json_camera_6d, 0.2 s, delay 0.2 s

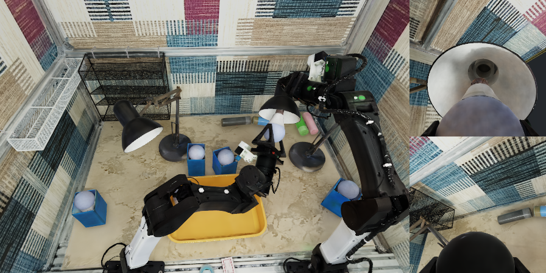R 268 -163 756, -40 -34 85, 81 31 50, 59. L 215 -11 732, 31 -91 28, -61 -42 -67, 64. Camera 886, 0 -65 -76
{"right": {"position": [0.268, -0.163, 0.756], "rotation": [0.431, -0.890, -0.151, 0.808, 0.306, 0.504], "gripper": 0.059}, "left": {"position": [0.215, -0.011, 0.732], "rotation": [-0.732, -0.034, 0.681, -0.609, -0.417, -0.675], "gripper": 0.064}}

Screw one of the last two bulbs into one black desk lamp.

{"right": {"position": [0.268, -0.163, 0.756], "rotation": [0.429, -0.891, -0.149, 0.808, 0.305, 0.503], "gripper": 0.040}, "left": {"position": [0.225, -0.036, 0.739], "rotation": [-0.719, -0.009, 0.695, -0.644, -0.366, -0.671], "gripper": 0.058}}
